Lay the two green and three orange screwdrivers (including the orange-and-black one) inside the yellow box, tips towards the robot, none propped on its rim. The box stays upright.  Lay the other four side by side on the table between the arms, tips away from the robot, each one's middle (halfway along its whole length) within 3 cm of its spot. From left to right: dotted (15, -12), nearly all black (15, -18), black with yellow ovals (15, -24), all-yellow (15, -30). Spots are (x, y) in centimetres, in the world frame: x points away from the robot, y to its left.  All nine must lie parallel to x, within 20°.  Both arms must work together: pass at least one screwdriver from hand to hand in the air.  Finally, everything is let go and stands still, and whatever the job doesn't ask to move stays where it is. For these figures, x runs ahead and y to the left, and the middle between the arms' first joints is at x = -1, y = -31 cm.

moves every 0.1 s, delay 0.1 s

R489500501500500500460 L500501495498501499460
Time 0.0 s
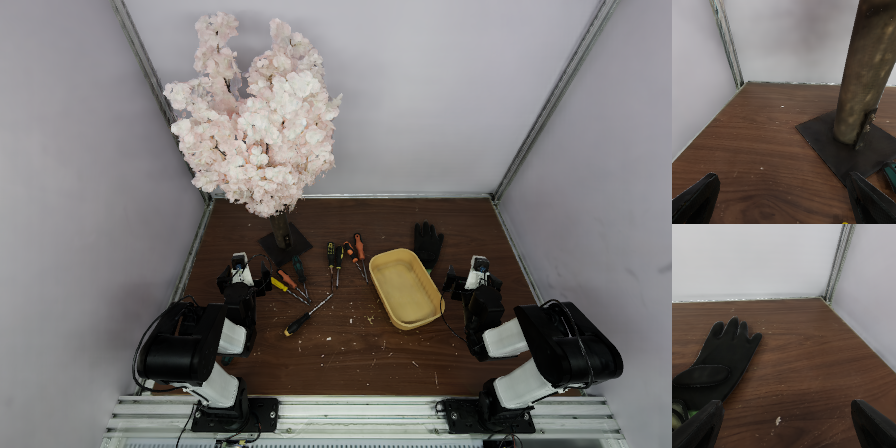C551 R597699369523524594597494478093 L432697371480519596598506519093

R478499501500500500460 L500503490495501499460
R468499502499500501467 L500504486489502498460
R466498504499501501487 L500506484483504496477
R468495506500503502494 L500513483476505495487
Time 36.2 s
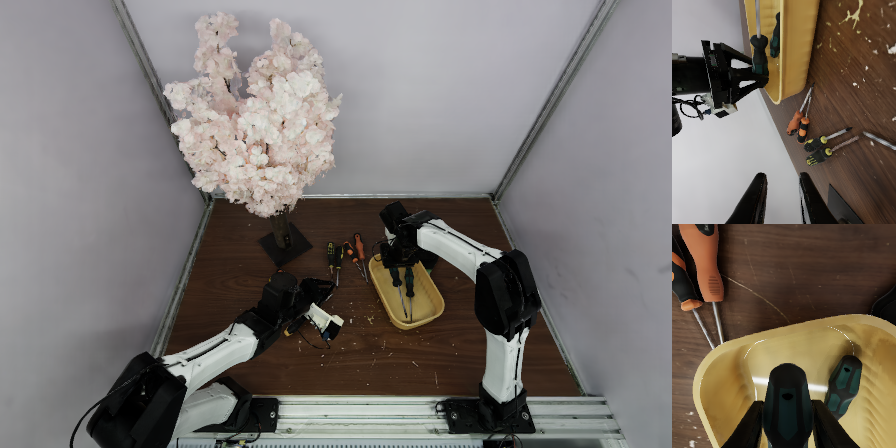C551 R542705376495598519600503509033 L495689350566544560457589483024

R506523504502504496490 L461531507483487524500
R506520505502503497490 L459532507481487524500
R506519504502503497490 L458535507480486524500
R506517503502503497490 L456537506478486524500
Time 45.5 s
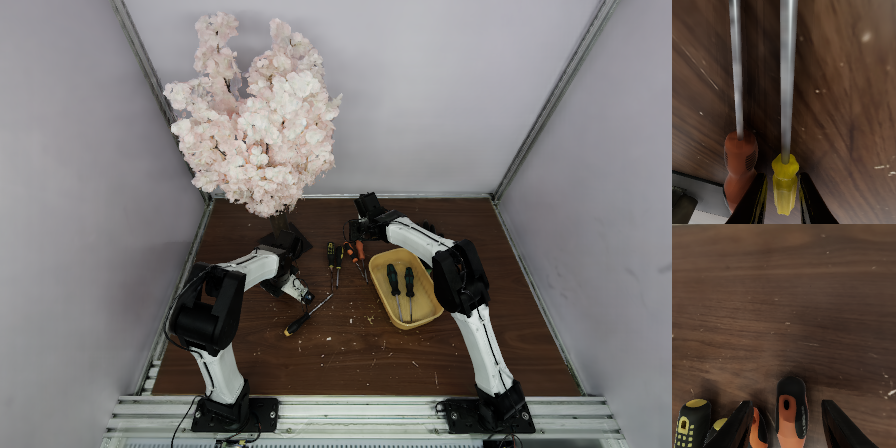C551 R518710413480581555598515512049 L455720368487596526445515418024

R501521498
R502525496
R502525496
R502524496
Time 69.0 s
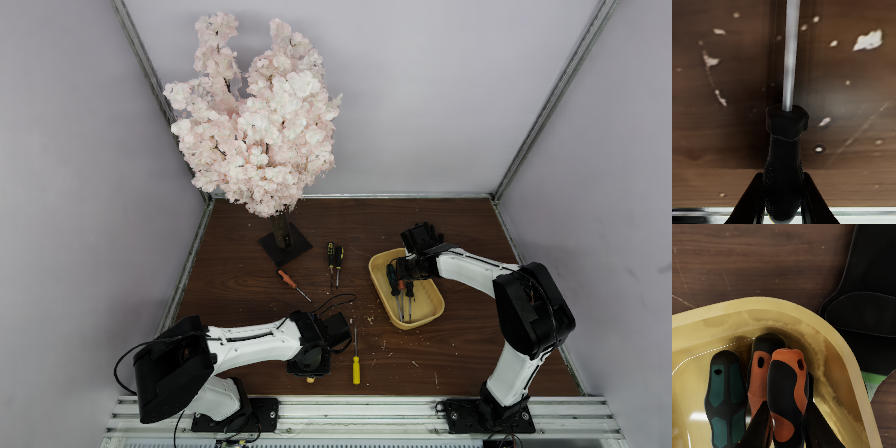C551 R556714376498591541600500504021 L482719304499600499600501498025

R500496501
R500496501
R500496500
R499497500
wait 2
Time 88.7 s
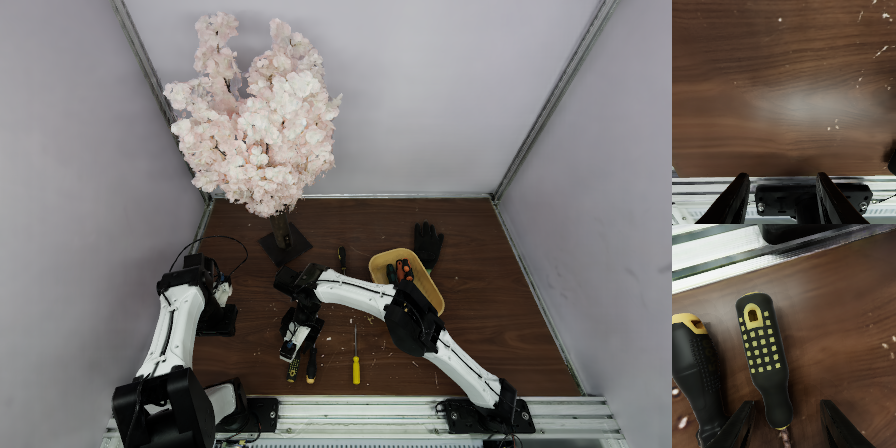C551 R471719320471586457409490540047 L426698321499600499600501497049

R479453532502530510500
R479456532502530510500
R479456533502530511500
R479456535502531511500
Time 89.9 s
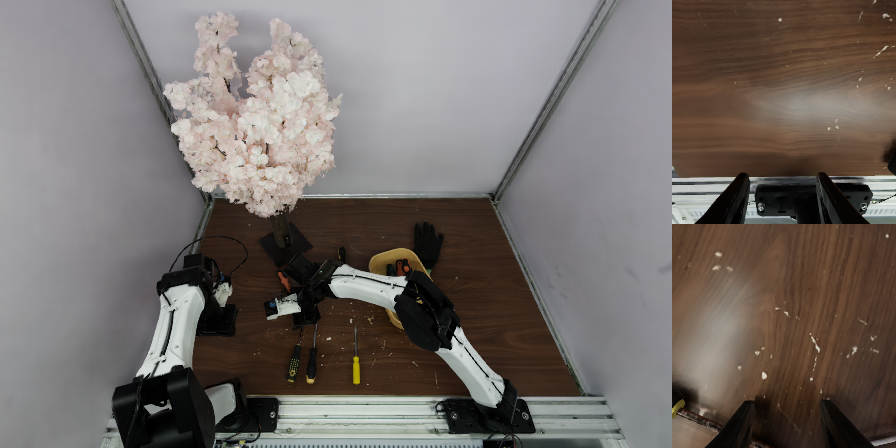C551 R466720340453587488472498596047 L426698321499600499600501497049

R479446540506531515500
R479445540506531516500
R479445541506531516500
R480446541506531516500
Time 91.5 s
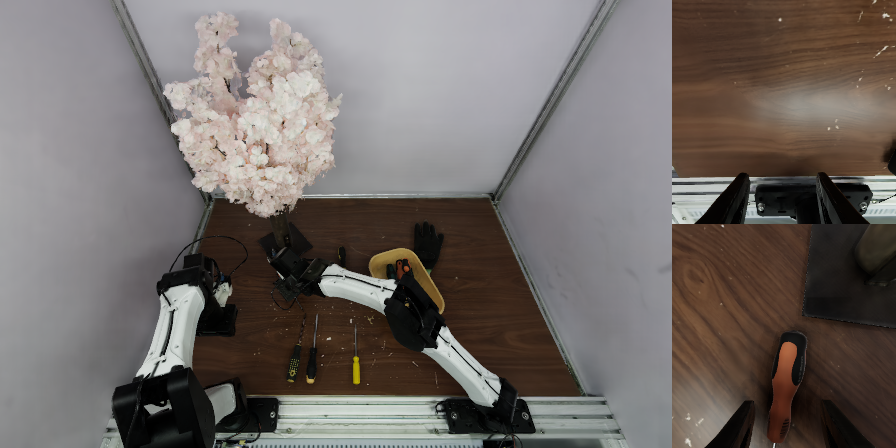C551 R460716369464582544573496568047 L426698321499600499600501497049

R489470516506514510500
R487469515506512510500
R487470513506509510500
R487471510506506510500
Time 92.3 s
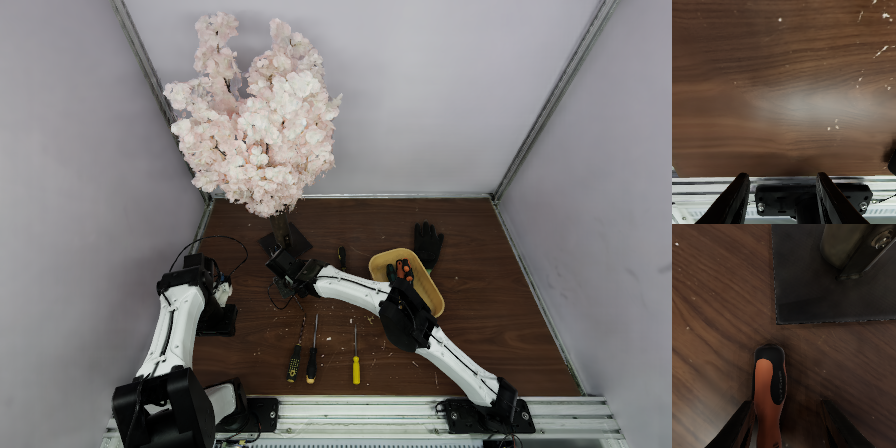C551 R461718372471581550583496555047 L426698321499600499600501497049

R485469507506500509500
R485469507506500509500
R485469507506500509500
R487471506505500508500
R491475505504500506500
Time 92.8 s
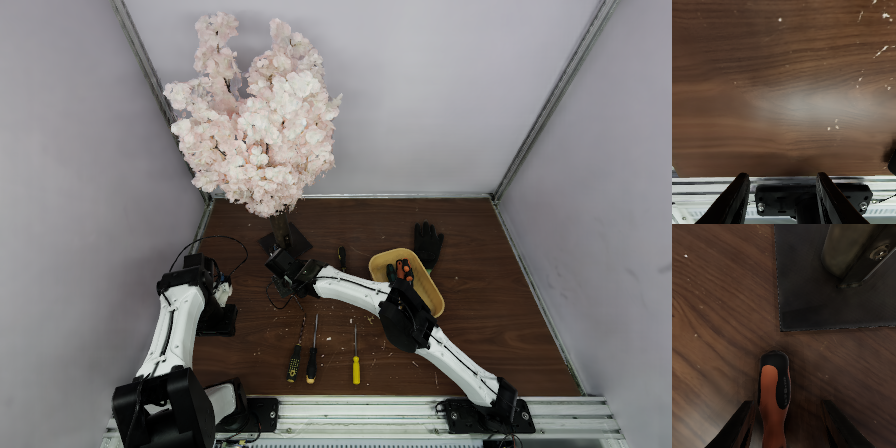C551 R459717372468579552583497555047 L426698321499600499600501497049

R495481504503500504500
R499487502
R500489501
R500490501
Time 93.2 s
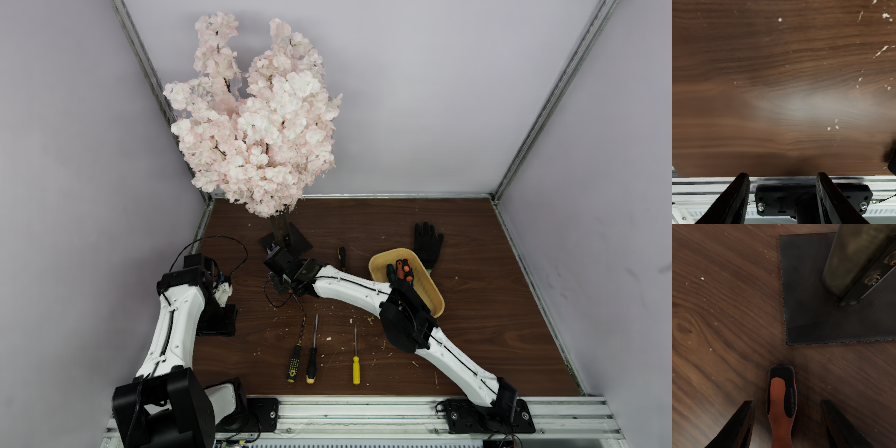C551 R457714373466577554584499555047 L426698321499600499600501497049

R501490500
R501491500
R501494500
hold
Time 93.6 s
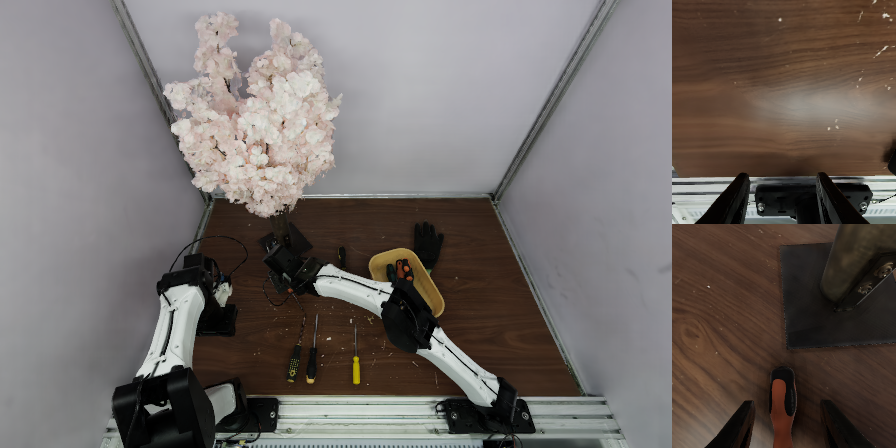C551 R457711374464576555584500555047 L426698321499600499600501497049

R502506500
R502508499
R502508499
R502508499
R502508499
R502507499
R502507499
R502507499
R502507500
R501506500
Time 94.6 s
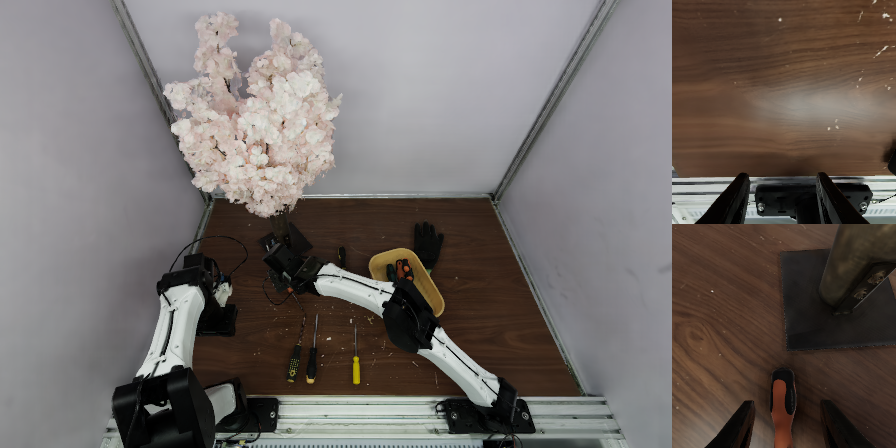C551 R457710374464575555584500555047 L426698321499600499600501497049

R501505500
R501505500
R500511500
R500518500
R500523500
R499525501
R497523503
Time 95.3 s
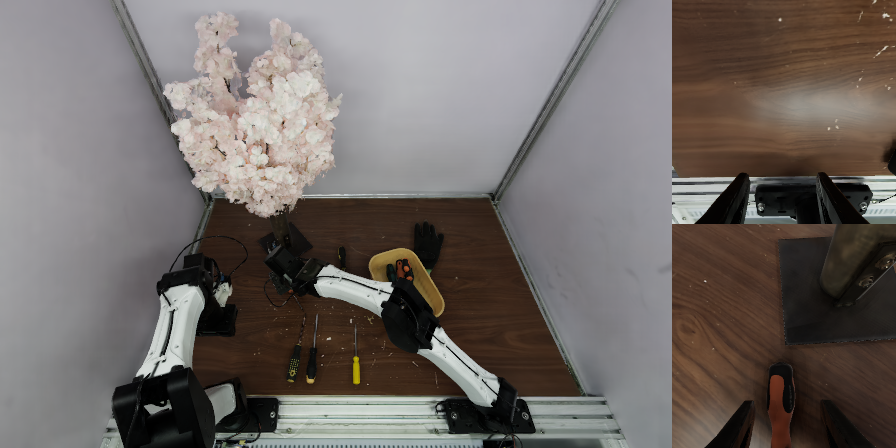C551 R458713373465577554584499555047 L426698321499600499600501497049

R496521503
R496519503
R497519502
R497519503
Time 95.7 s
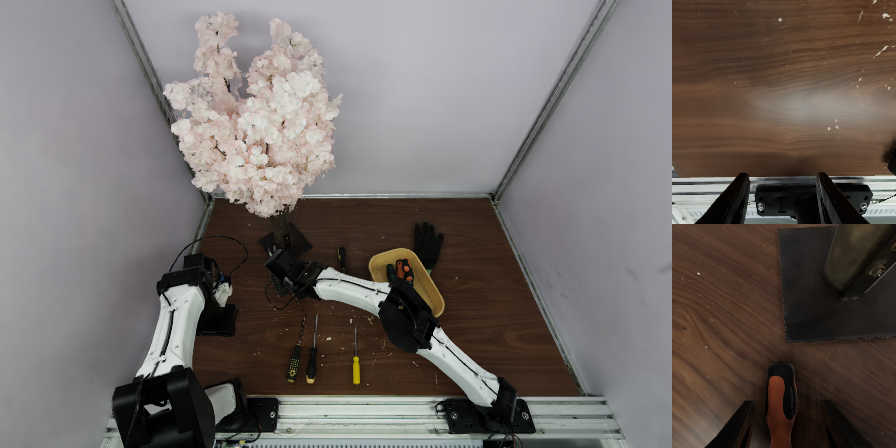C551 R457716373465576555584499555047 L426698321499600499600501497049

R497519502
R498520502
R499521502
R499519502
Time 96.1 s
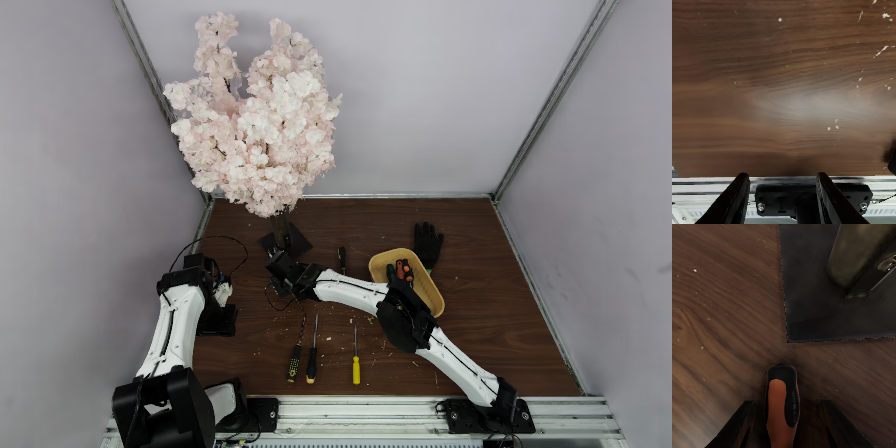C551 R457719373465576555584500555047 L426698321499600499600501497049

R499516502
R499513502
R499511501
R499511502
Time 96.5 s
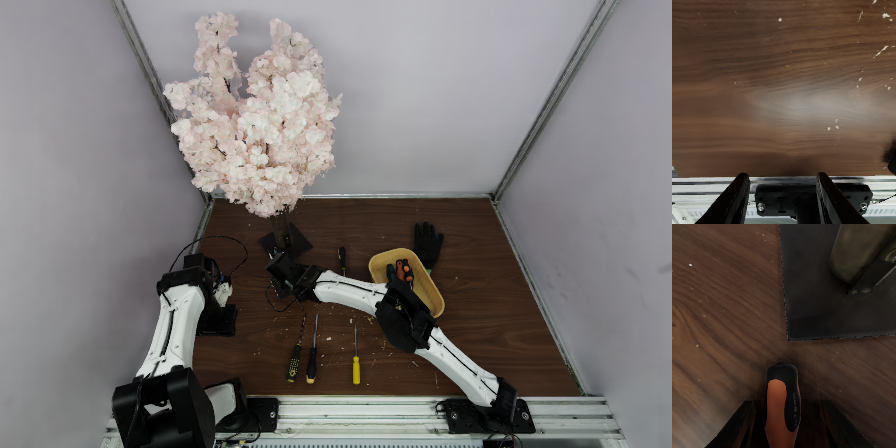C551 R457720373465576555584500555047 L426698321499600499600501497049

R499512501
R499510501
R500507501
R501505500
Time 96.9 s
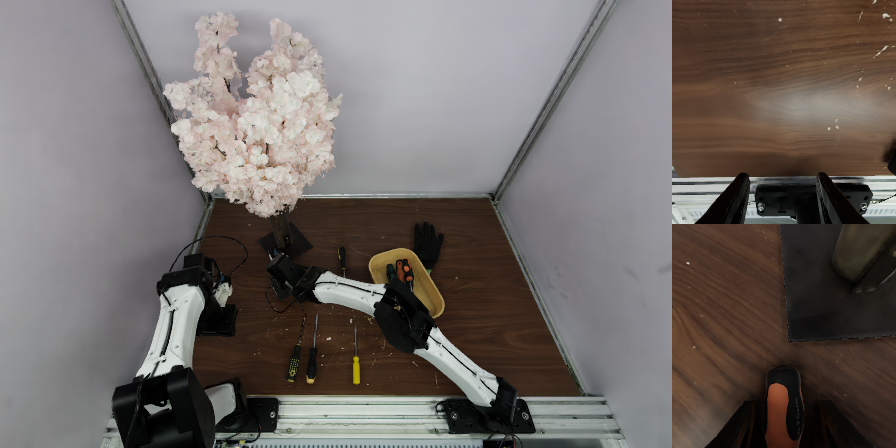C551 R456722374464575555584500555047 L426698321499600499600501497049

R501505500
R501505499
R502505499
R502505499
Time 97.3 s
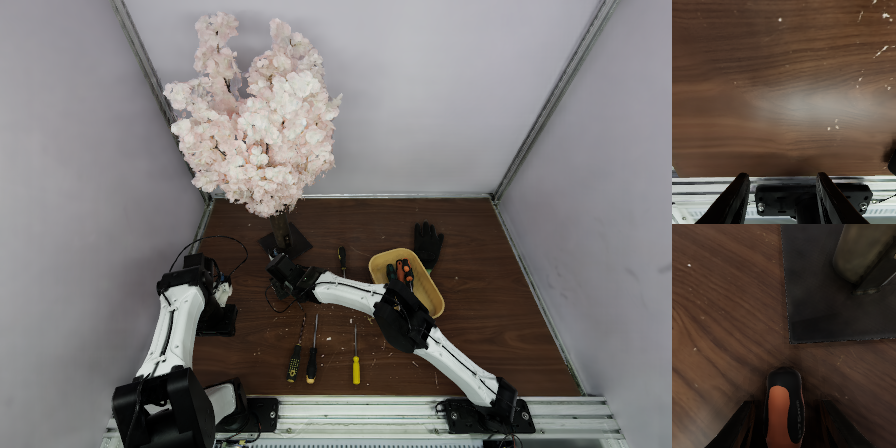C551 R456722374464575555584500555047 L426698321499600499600501497049

R502505499
R502505499
R502504499
R502505499
R501504498
R501504498
R502504499
R502504499
R502504499
R501504498
R501501499499499499464
R502498499499499499464
R502498499499500499481
R502498498499500499488
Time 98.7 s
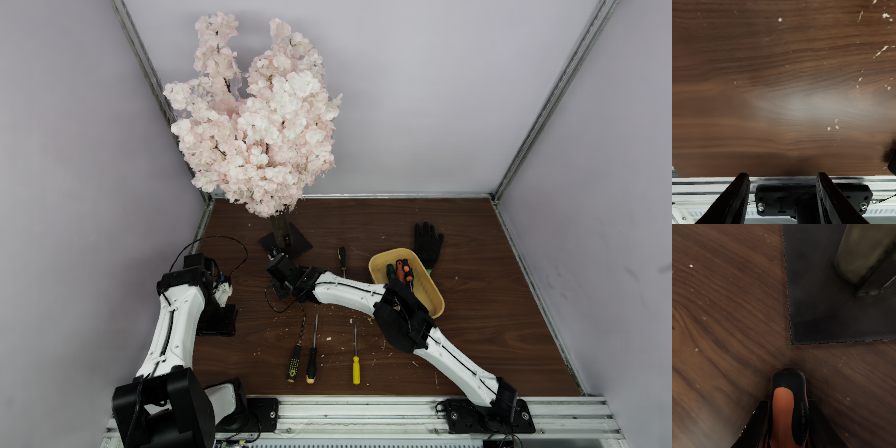C551 R456722374463575555583500555025 L426698321499600499600501497049

R502486498499500499488
R502473498499500499488
R502459498 L506500506
R499445500 L513501512
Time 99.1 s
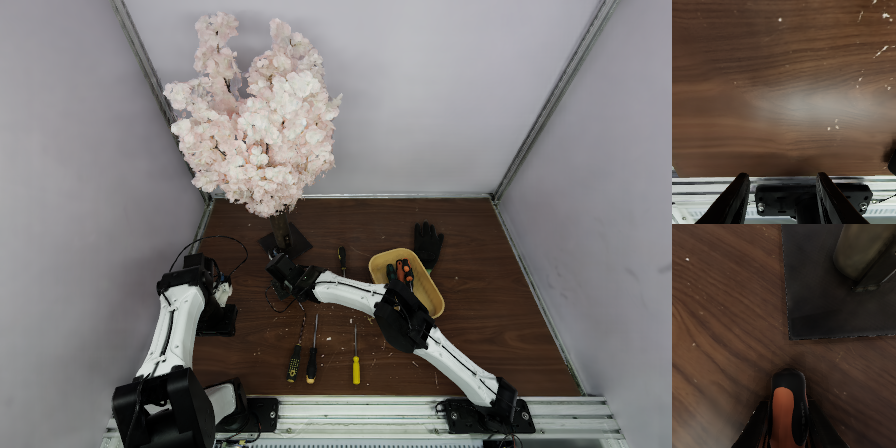C551 R457721373466577554583498555025 L426698321499600499600500497049

R496441503502500504490 L514501514
R502438504503501506490 L518500522
R512440502503501505490 L521498528504497501500
R524442500503502505490 L525498533504497501500
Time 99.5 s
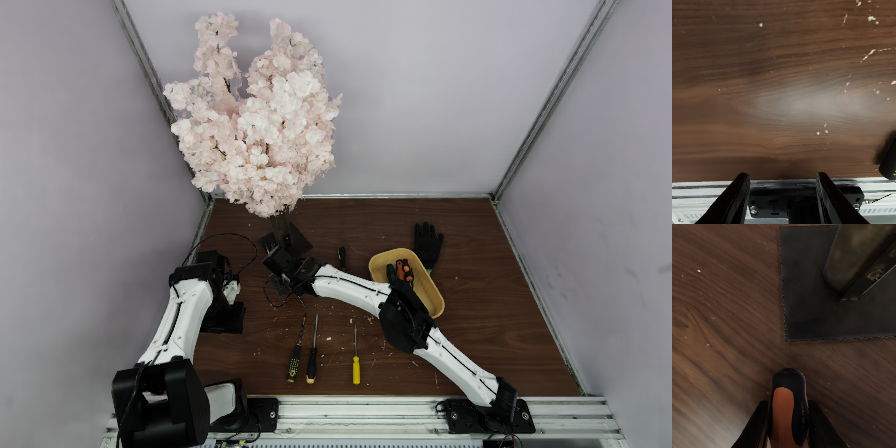C551 R458715372469580552583496556025 L431699324500600496600500495049

R529431503505504508490 L526498534504496500500
R517425508507503512490 L517497526504495500500
R499426513509503515490 L509497517504495500500
R501434511509503516490 L512497518504496500500
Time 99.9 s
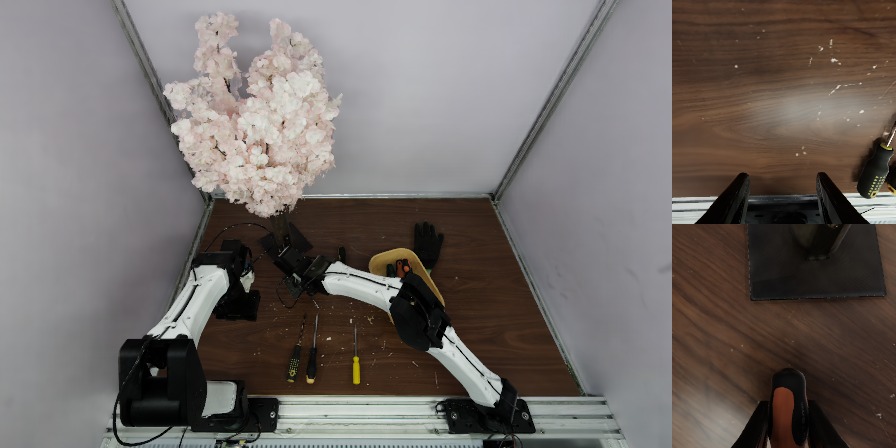C551 R470713370475583549584493554025 L438700332499600498600500496049

R514442507508505513490 L520498524504497500500
R526442506508507513490 L527499530504498500500
R527434510510509515490 L528499533505497500500
R527431514512511516490 L528499534505496500500
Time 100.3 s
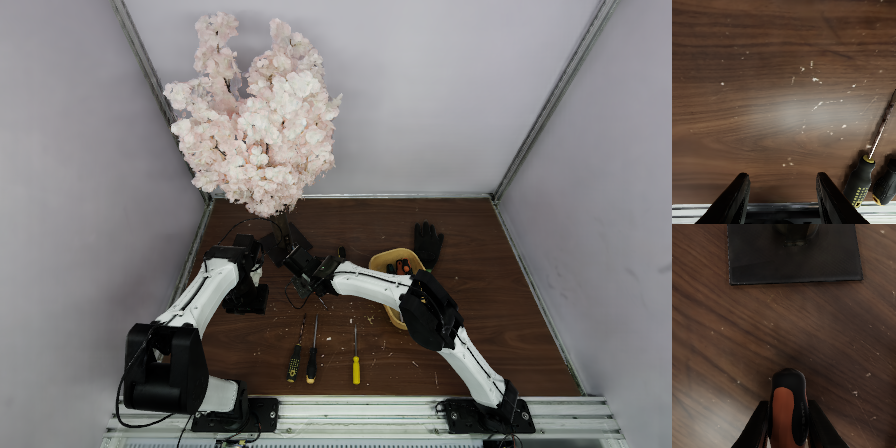C551 R478713369478584549585492552025 L444700337499600499600501496049

R527433515512512516490 L529499535505496500500
R527438513512513515490 L529499535506496500500
R529442512512514514490 L528500534506496500500
R530444511512516514490 L528499533506496501500
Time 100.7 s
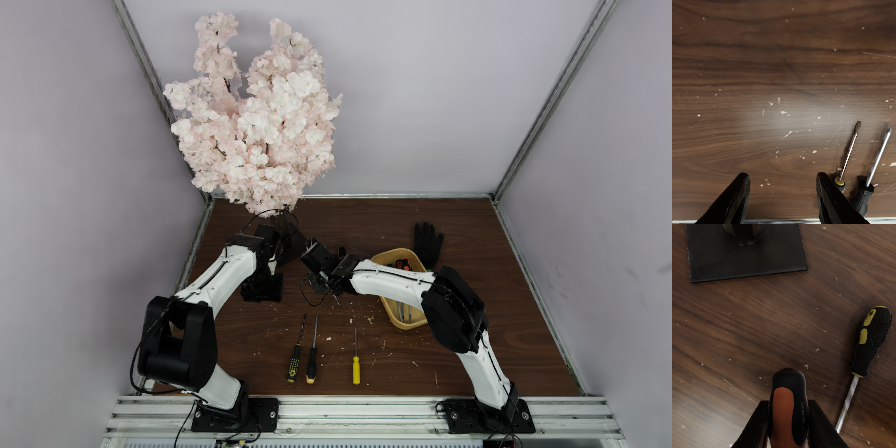C551 R490708369481582553590492544025 L453701346500600501600500497049

R531444511512516514490 L528500534506496501500
R532444512512517513490 L528500534507496501500
R533445512512517513490 L528500534507495501500
R534447512512517513490 L528500534507495501500
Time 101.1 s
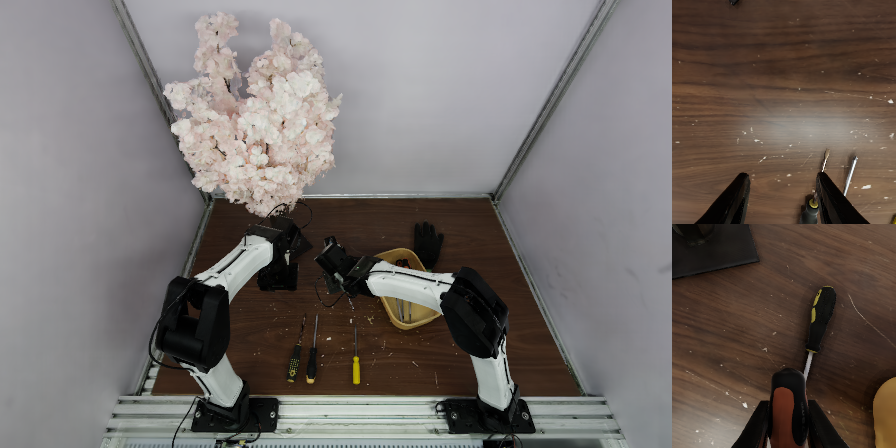C551 R502705369488581558594492532025 L462702355500600505600500499049

R536450510512517512490 L528500534507496501500
R536451509512517511490 L528500534507496501500
R536451509512516511490 L528500533507496501500
R536452509512515511490 L529501533507496501500
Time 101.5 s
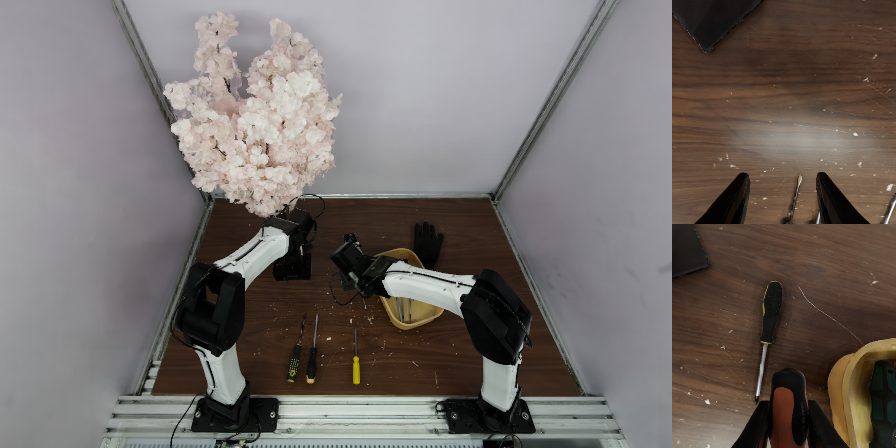C551 R514702369495579561598491519025 L471703364500600509600500502049

R538454508512515510490 L528501533506497501500
R539456508512514510490 L528502533506497501500
R539457507511512509490 L528502532506497502500
R539460506511511509490 L528502530506497502500
